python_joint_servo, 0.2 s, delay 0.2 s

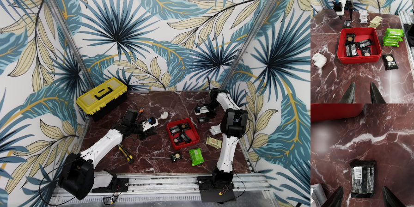R joints -9 130 112 -74 -11 -107, 430 -332 57, -4 19 -98, 99 15 -1, 59. L joints -26 76 50 -21 43 37, 251 53 174, 13 -83 -54, -99 -16 1, 22. Camera -109 70 895, 62 -3 -78, -2 -100 2
right.servo_j([-0.151, 2.264, 1.949, -1.296, -0.193, -1.866])
right.gripper.move(0.059)
left.servo_j([-0.461, 1.319, 0.875, -0.375, 0.748, 0.644])
left.gripper.move(0.022)

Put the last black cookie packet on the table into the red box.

right.servo_j([-0.178, 2.280, 1.918, -1.251, -0.201, -1.875])
right.gripper.move(0.060)
